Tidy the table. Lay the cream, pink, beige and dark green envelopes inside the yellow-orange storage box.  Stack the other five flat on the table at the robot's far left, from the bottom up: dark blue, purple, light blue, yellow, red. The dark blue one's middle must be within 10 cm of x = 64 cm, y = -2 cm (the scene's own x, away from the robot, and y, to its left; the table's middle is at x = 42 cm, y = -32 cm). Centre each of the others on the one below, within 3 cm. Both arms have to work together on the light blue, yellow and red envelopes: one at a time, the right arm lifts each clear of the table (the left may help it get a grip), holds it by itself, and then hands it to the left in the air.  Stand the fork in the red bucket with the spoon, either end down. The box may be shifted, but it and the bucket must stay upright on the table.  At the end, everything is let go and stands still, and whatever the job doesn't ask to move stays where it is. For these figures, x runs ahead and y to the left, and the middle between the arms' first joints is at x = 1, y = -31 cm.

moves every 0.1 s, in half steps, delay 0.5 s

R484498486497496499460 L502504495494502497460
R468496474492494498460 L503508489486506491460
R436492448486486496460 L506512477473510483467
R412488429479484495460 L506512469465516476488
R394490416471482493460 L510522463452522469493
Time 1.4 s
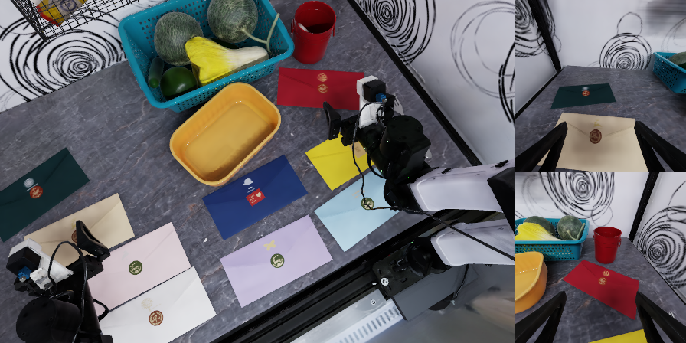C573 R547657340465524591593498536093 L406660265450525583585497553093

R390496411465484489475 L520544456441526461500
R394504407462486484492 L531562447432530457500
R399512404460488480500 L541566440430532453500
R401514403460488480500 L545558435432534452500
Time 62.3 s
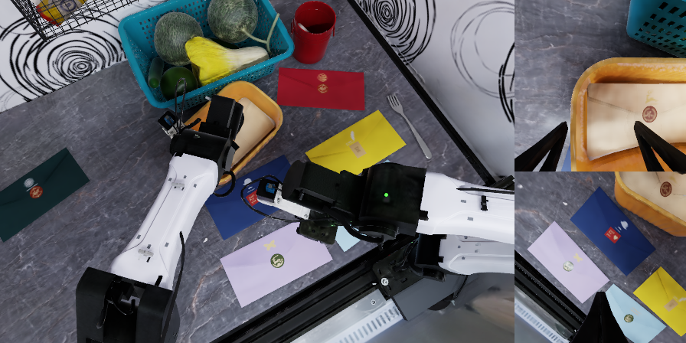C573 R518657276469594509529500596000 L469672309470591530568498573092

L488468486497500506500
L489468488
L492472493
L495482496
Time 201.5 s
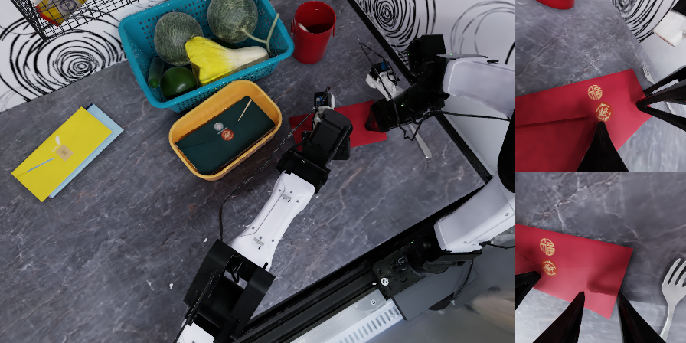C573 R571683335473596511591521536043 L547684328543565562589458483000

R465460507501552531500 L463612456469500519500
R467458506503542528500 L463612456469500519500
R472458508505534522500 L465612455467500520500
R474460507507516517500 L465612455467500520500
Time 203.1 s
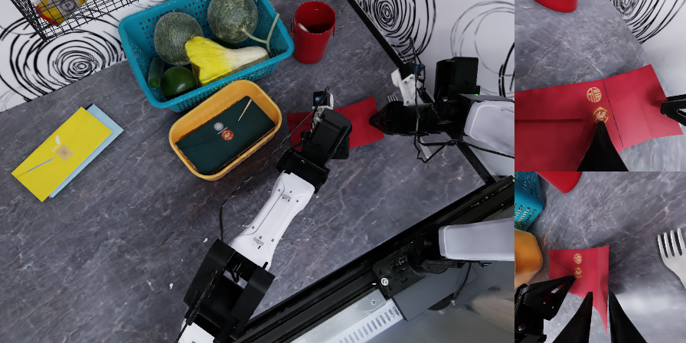C573 R568675333454582535589545511012 L547684329542565563589458483000

R507480512509496495498 L488486502496498502500
R507480512509498495498 L480460492
R507480512511498494498 L472436481
R507482512509498495498 L472440481
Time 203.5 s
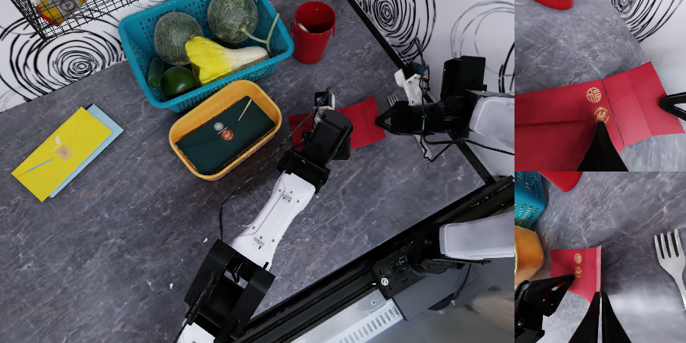C573 R570674334451580534587547513003 L548684328543565563589458482000

R507482514512498496498 L478442489
R507482514510500497498 L487444505
R506484515510500497498 L487450505
R504490512508500498498 L488450507
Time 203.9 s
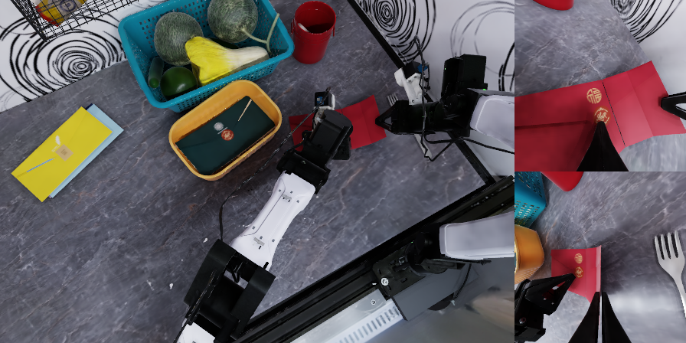C573 R570674333451581533587547514003 L547684328543565562589458482000

R502494508 L490450507
R501498506 L493458508
R501498506 L495478507
R500500504
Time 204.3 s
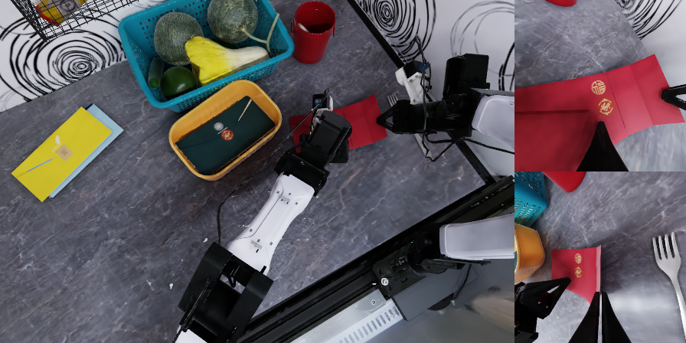C573 R570673334452580534587546516003 L545682325542568560590459484000

L500510500
L502510499
L504508498
L504508498
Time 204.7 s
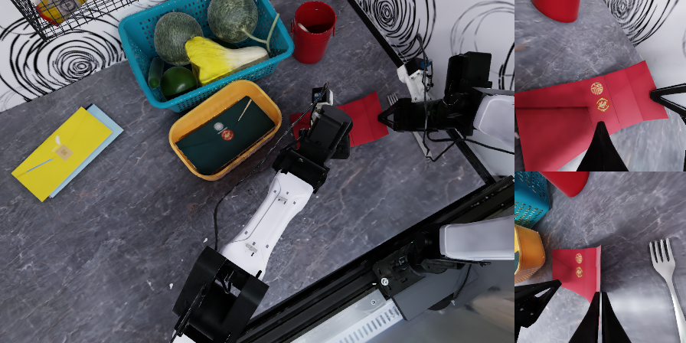C573 R570672335452580536588545517003 L544676326542566562589458484000

R501502497 L502508499
R500502496 L502508499
R500502496 L502508499
L502508499
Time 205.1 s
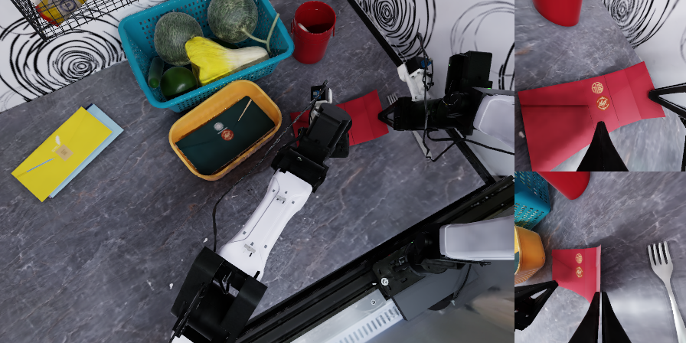C573 R570672335452580537588545517003 L544675326542566562589458484000

R498502496 L502508499
L502508499
L502506499
R498502496 L502506499
L502506499
L502506499
L502506499
L502506499
R493486488 L491492482500500496540
R487470480 L478476467498498492540
R477436460 L456442435499494485540
R465416446495500503498 L448374428507492471532
R457398437489498510498 L429346418510488463524
R456390433484498517498 L425330427514488454509
R457392437477494530498 L409344435514484450500
R453396432470488541498 L399364438512484446500
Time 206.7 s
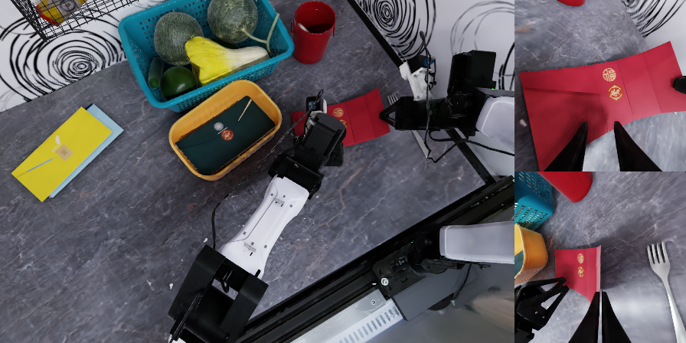C573 R570668334452579538588544518003 L541681321541570559590459486042

R452402435465484554498 L383392442510484443500
R453402437465482562498 L376406446508484439500
R451404438465478566498 L370410447507486437500
R448398439465476571498 L370408447508486434500
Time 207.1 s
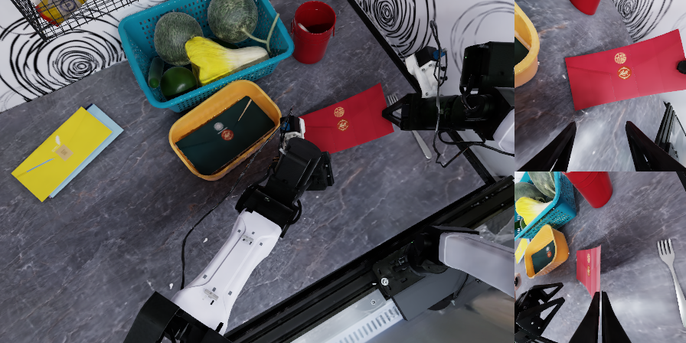C573 R565651327449577539586547520003 L528666305546565561585448491069

R438402442469476570498 L373406445512488433500
R431406446473478569498 L374408442513490434500
R422424451476482562498 L375412439511494435500
R417436463481486553498 L375414435512496437500
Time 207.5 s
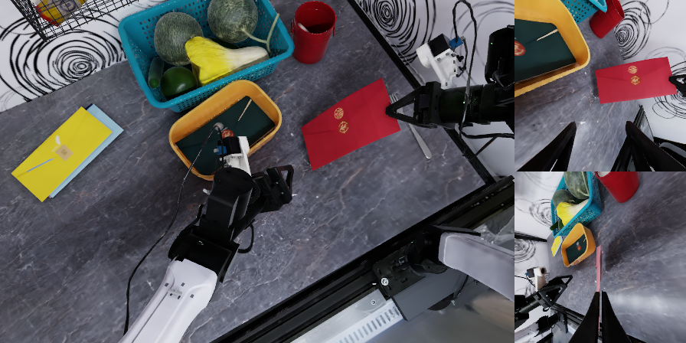C573 R560636320432568527573566517003 L506655294552553567571429501069

R410456471481490546498 L388420435512498442500
R408470476483494541498 L402428434509502445500
R402478486486496537498 L434438444509506457500
R398480500487498536498 L456446455509510466500
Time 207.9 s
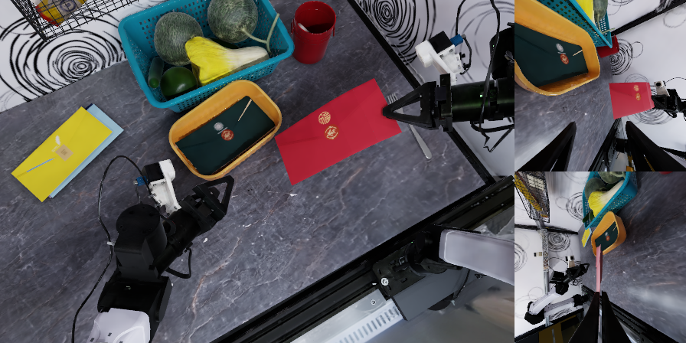C573 R552625313413548512549586513003 L481647286554536576546412509069

R392478510489498535498 L490456469509512479500
R385476513491498534498 L504466478508512489500
R377476511494500535498 L512476485506510494500
R373474508496502536498 L510482488505508497500
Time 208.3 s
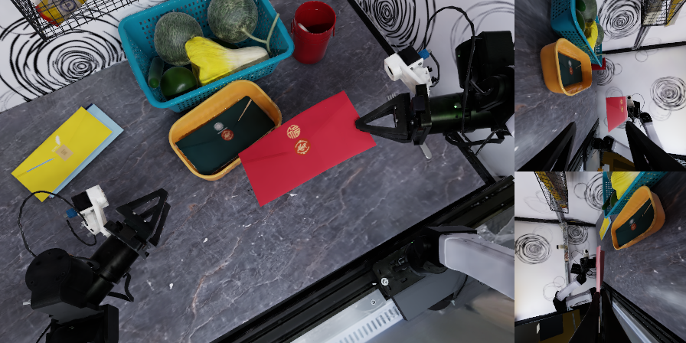C573 R538623305405531502532595508003 L458640278553518583518402510069

R388470512499504532498 L508484489504504498500
R408466515501506531498 L506488490
R445456520507510526498 L504490491
R475458522510512519498 L502492495
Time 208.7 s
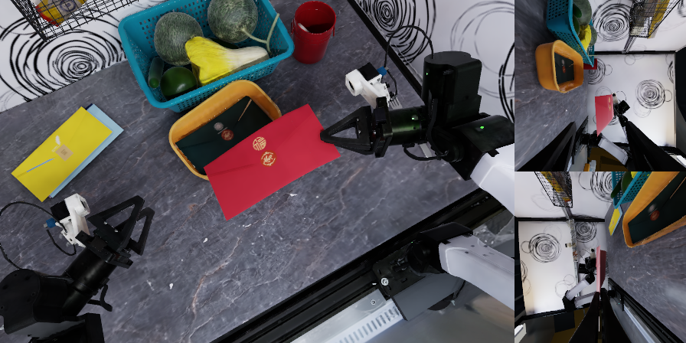C573 R523626302402521496521598500003 L453635275556510582507401508069

R491466518510510515498
R495480512507506510498
R495486507506502506498
R494490506505502504498
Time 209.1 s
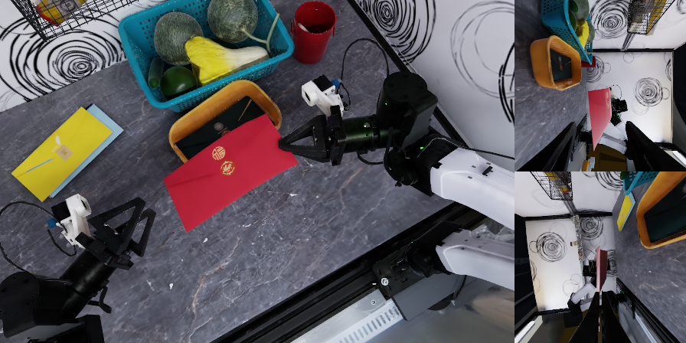C573 R507628300401511491512599494003 L454634274558509581506400506069

R496494505
R496498505
R497500504
hold
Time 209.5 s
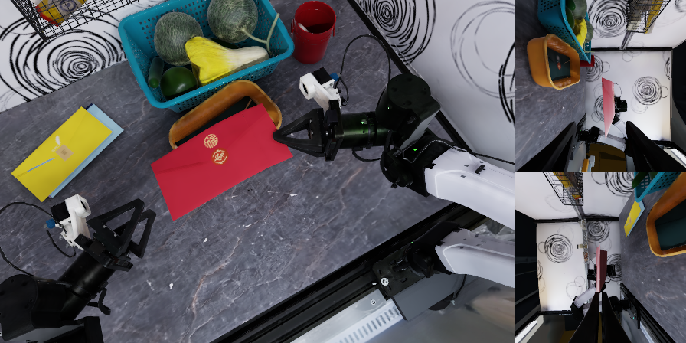C573 R506624302400506495506600497003 L454633273558508581506400506069

hold
hold
hold
L507500512500502500500
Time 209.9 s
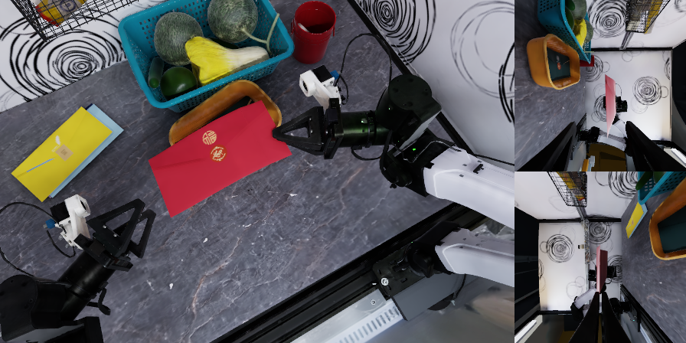C573 R506623303400504496504600498003 L454633273558508581506400506069

L513496525500504500500
L526494541500506500481
L536490556500508500481
L545490555500506500489
L545494551
L539498540
L533500537
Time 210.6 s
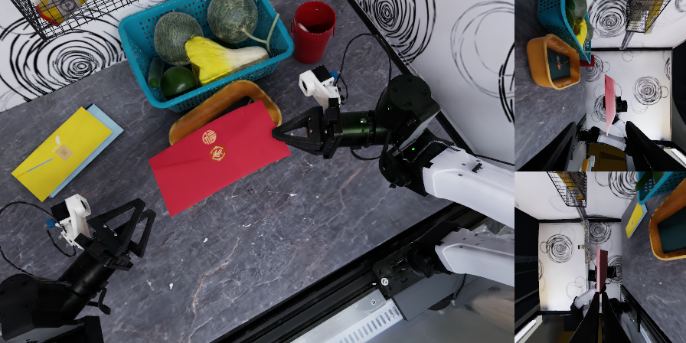C573 R505624303400504496504600498003 L455633274559508581506400506065

L519496531502494499485
L509492525504494500485
L501490520504496500460
L502490517504498500463
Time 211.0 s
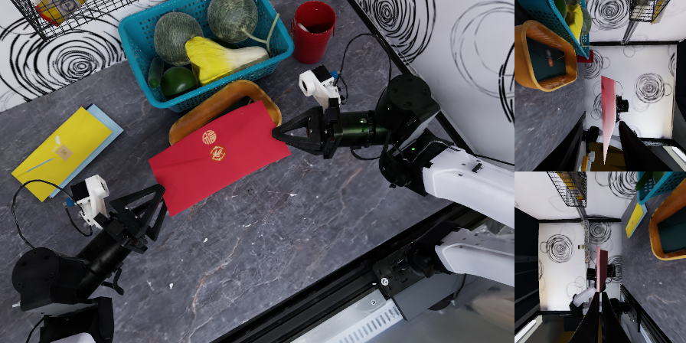C573 R505624303400504496504600498003 L462632280563509577506400506051

L504492516504498500480
L506492515
L505494513
L502494508
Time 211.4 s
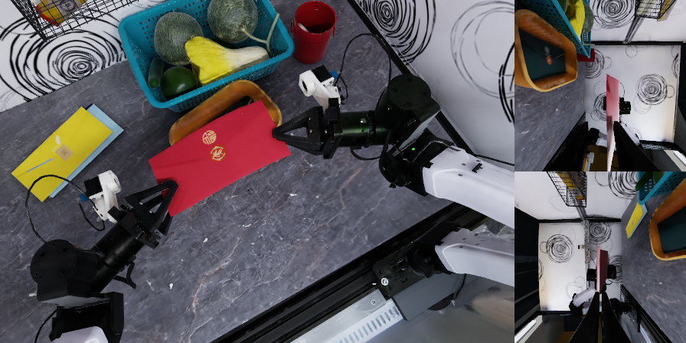C573 R505624303400504496504600498003 L465633282562510578506400508029

L500496504
L499498503
hold
hold
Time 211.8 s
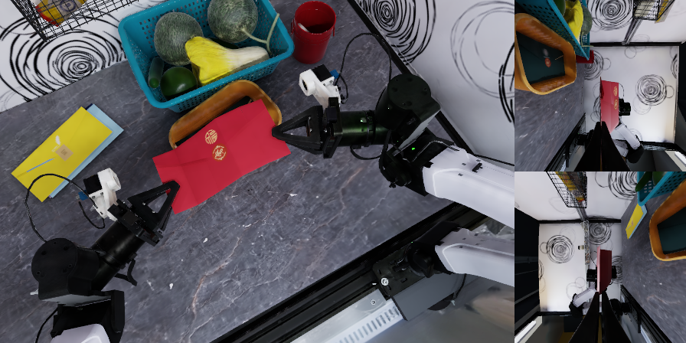C573 R505623303400504497504600498003 L465633283562509578506400507003

L496498502
hold
hold
hold
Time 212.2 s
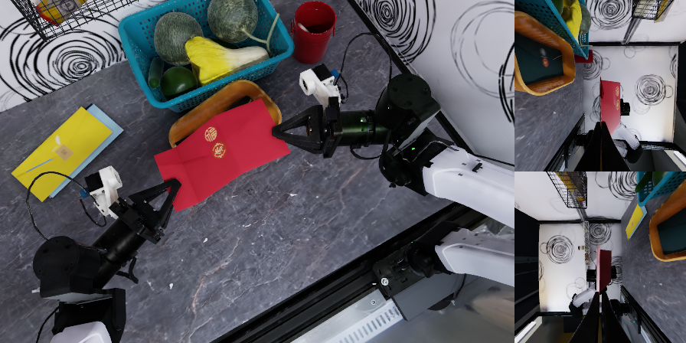C573 R505623303400504497504600498003 L466632284562508578505400506003

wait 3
R501500497500498500539
R501500497500498500539
R504500500500500500525
R507500505 L506504494
R529500507 L489502483497502504498
R548500509 L469498476494498506498
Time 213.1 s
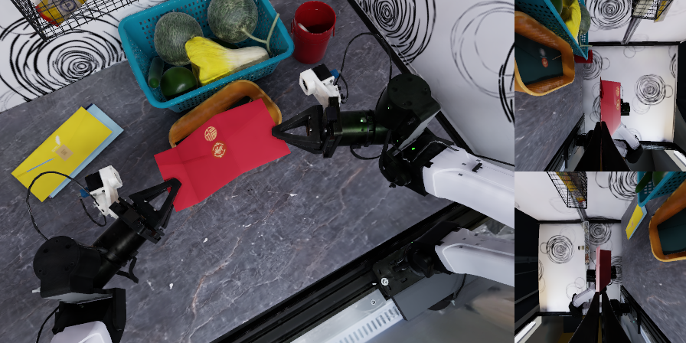C573 R505623303400504497504600499003 L466632284562508578506400506003

R576506512502504492500 L431492455489492513498
R592516508502500483500 L400484435486486516498
R583540508504492464500 L382486431482484521498
R569554506503486451500 L380494437477486521498
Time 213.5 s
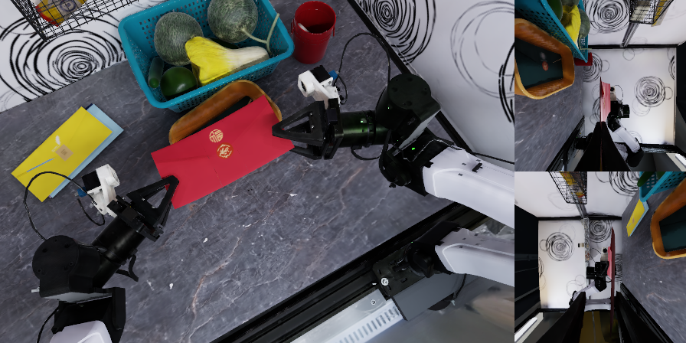C573 R506623302400504494504600499040 L465632285560508580506400505003

R557572501503480437500 L385514462471490518498
R562598497501480425500 L391526478469492514498
R572608496503480415500 L397536511470494511498
R582608493507478406500 L399544535472494510498
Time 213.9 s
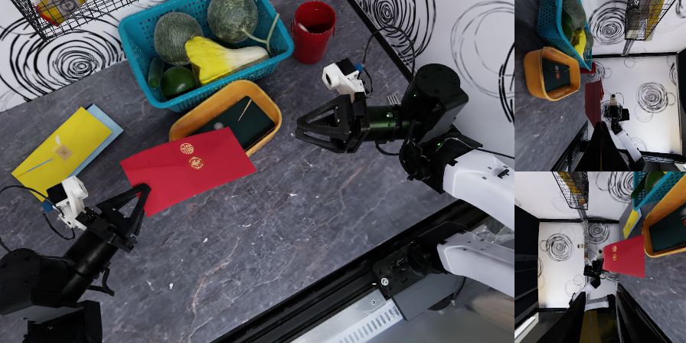C573 R515622305400506497506600501040 L455629281553512584510401508003

R586606486508476403500 L398546563474492511498
R588604478506474404500 L390542579477488512498
R587598477504478410500 L384536589480486513498
R585588489506480413500 L379534591482482514498
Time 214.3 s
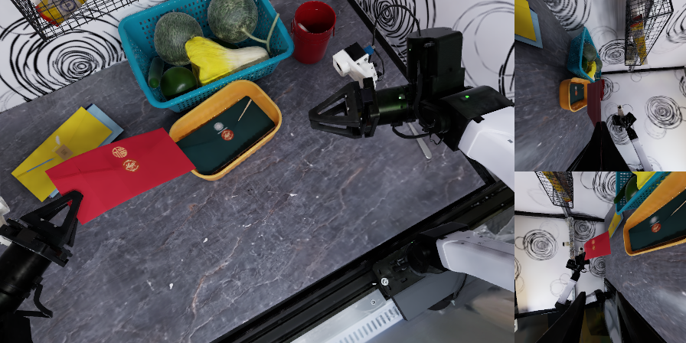C573 R521625310403524493523597508040 L431624277537524590522404516003

R580582496507482415500 L384544580483484511498
R580576505509484414500 L391556567484486508498
R582574509509484414500 L409578537484490504498
R583570512510486416500 L421596513485494501498
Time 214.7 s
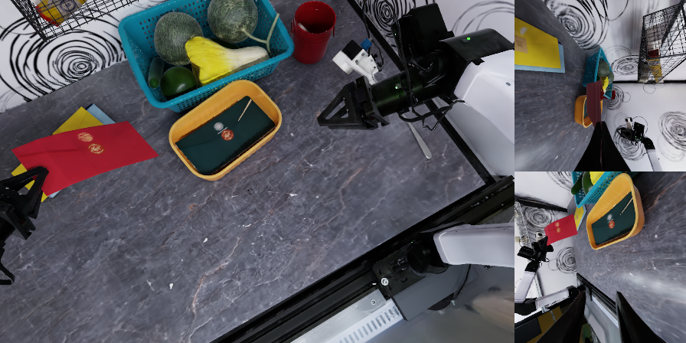C573 R529636314420560489557580518040 L413628288530537588528408529003

R593568518510488420500 L446604488483498502498
R600564522510490425500 L461600478480500506498
R623558537508492439500 L473592471481502510498
R640556546506494452500 L481592469480502513498
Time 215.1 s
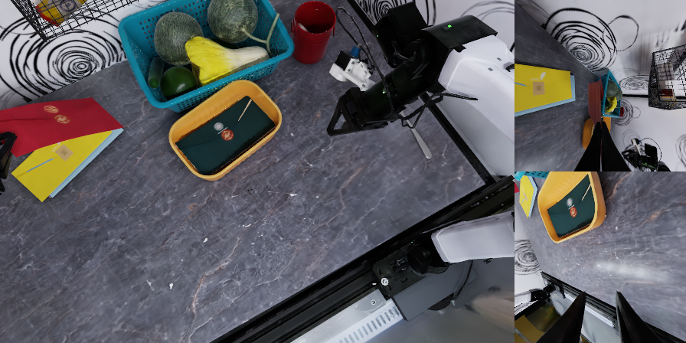C573 R538649315453588488582548532040 L392633307518544588534413536003

R661556557503498467500 L481600465478502514498
R672558560499498476500 L481614460474502511498
R661556555495494482500 L481624456473500510498
R643552549493490488500 L482626453473500510498
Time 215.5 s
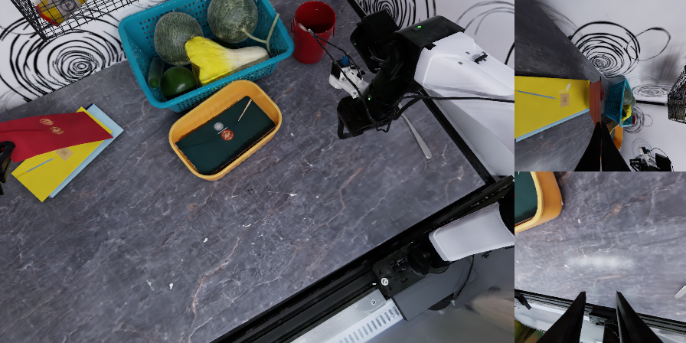C573 R548658319485599491590517541040 L382647307514551585535417544003

R608536538494488489500 L486612456475500509498
R581522529498490492500 L487594462480502509498
R549510512498490492500 L492566472485502506498
R528506497496494493500 L497548477489500501498
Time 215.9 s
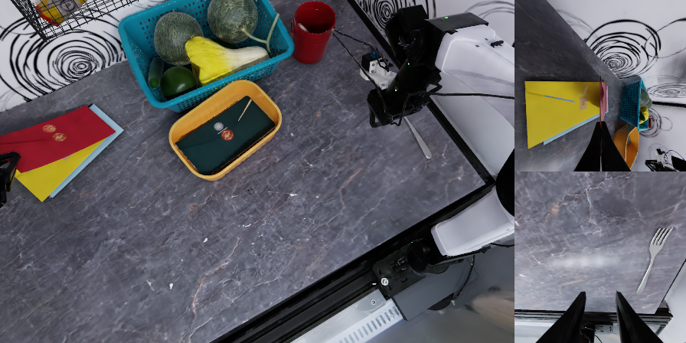C573 R567664329497600495592505539040 L380656305510557582543424548003

R518504491494496492500 L500536479492500498530
R514504488492500493500 L502532478493500495530
R513504486492502493500 L502530474494500494521
R515506485492502493500 L501528472494500492500
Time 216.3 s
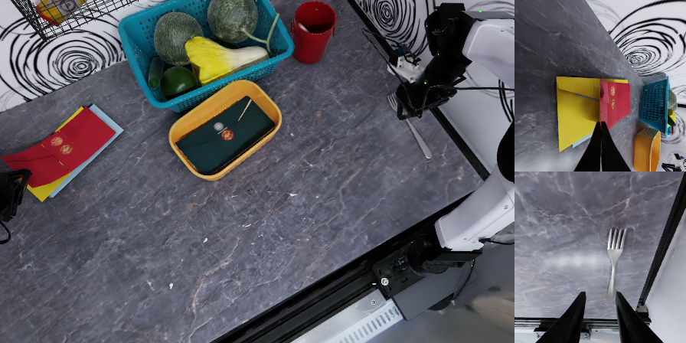C573 R586671337500600495591503540040 L377671300506566574548433556003

R512506485491502496500 L503518462494500492500
R509504484491502496500 L503506455494500492500
R507502487494502497500 L511486449495502491540
R504498491 L517460443495502491540
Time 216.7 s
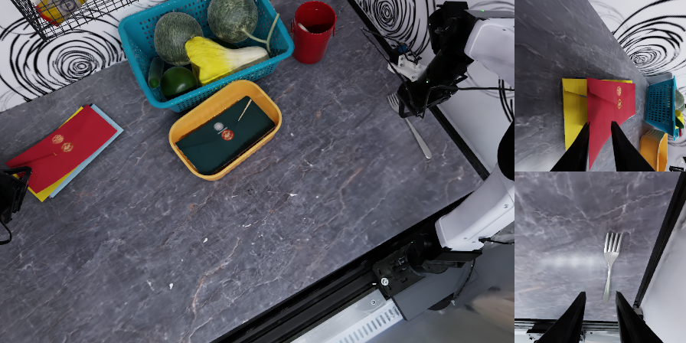C573 R587671338500600496590502544040 L376672300504568574550435557031

R503498496 L529422448499502494540
L537396455502504495523
L541404462502504495513
L540428465500504491500
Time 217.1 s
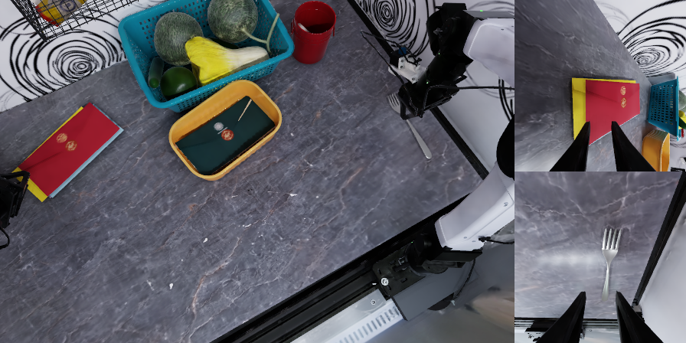C573 R588672337502600493590501543040 L374674297503569573549436559040

L537468471496504488500
L533494476494504485500
L527504479495504487500
L525500482496504488500
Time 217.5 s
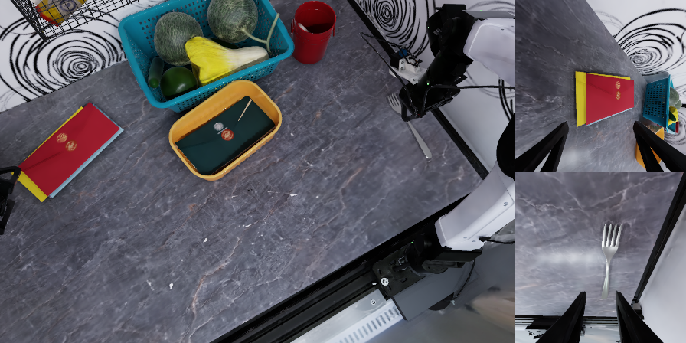C573 R589672337503600492590501543040 L375663292502569573550436559091

L522498486499504489500
L520496487500504491500
L517496489501504493500
L512494489
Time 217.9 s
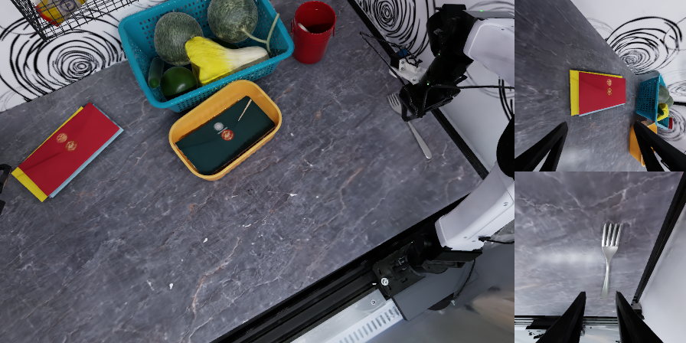C573 R589672337503600492590501543040 L377656290502569572550436559092

L505494493
L500496496
hold
hold
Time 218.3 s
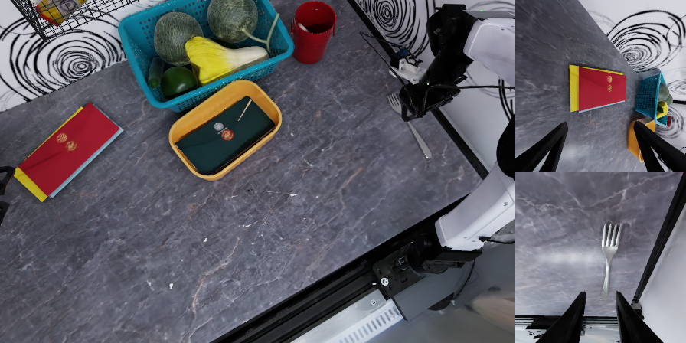C573 R589672337503600492590501543040 L379657289505570572548436559092

hold
hold
R506518506495500498500
R512538514486502494500
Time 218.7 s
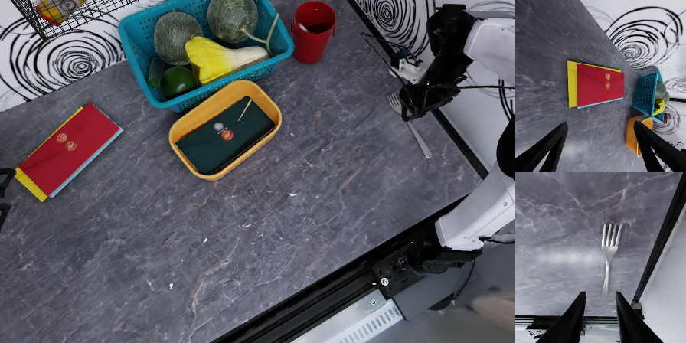C573 R589672337503600492590501543040 L380656288507569572548434558092

R514556518483502493500
R514570518482502491500
R511564508487502493500
R507556510495500496500
R505538513
R505530509
R503526501
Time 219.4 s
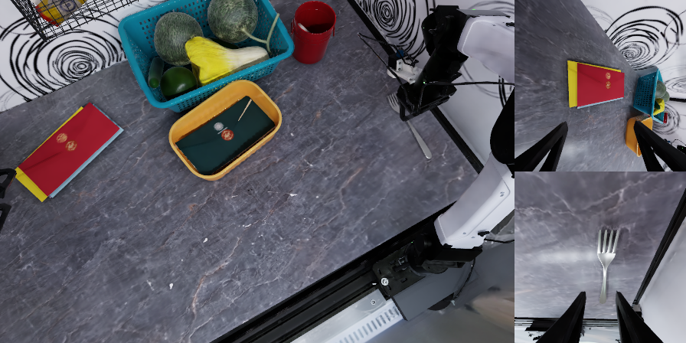C573 R590677338504599487591502542040 L380656288507569572548434558092

R503524496
R503522494495500498476
R502522492495500498476
R502522492493500499487
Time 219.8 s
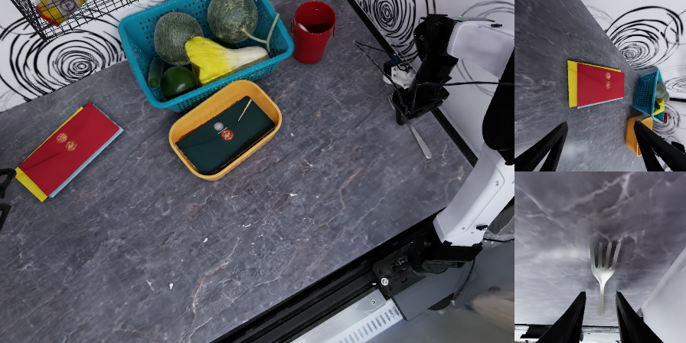C573 R591683339506599484591501542040 L380656288507569572548434558092

R502518492495500498500
R503510496
R503510496
R503512496497500499484
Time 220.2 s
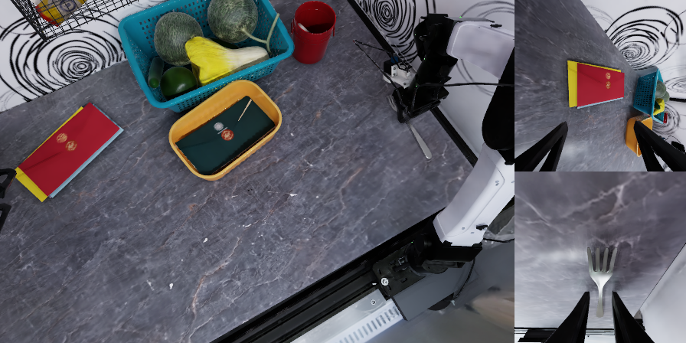C573 R591684340506599486591500542023 L380656288507569572548434558092

R501510497497500499484
R499510494496500500492
R497510495496500502492
R497510495496500502492
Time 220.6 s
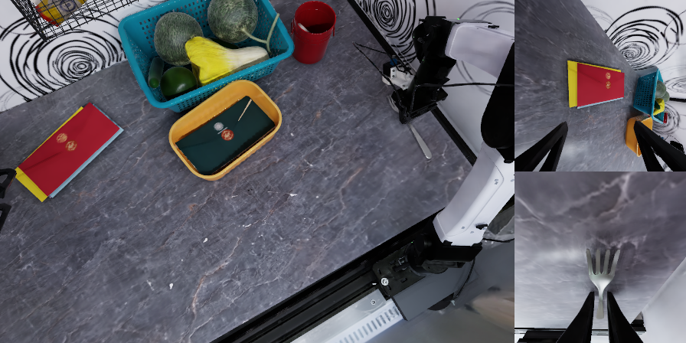C573 R591685339506599484591501542017 L380656288507569572548434558092

R497510495
R497510495
R497510495
R497510495
R499510494
R499510494
R498510496
R499510494
R497492495
R498472496
R489434501502500504492
R479398511507502505492
R450370538526504511492
R423352555542504516492
R395348567555504523492
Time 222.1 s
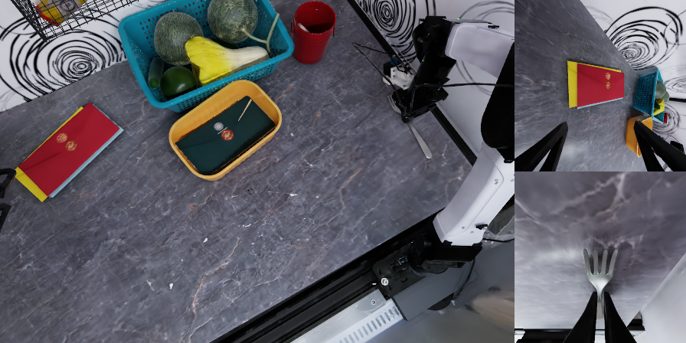C573 R591685340508599484591500542009 L380656288507569572548434558092

R381354574561506526492
R379362580565508529492
R379362589569510532492
R379356596573512531492
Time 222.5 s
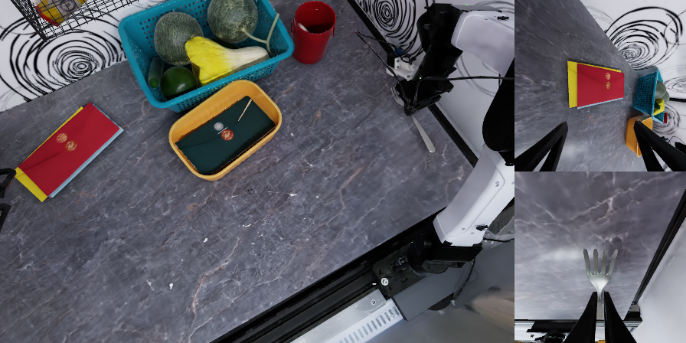C573 R589676342506599488592500540009 L380656288507569572548434558092

R379346605577512534492
R378338607581512534492
R378332607581510534492
R387332603580510532492
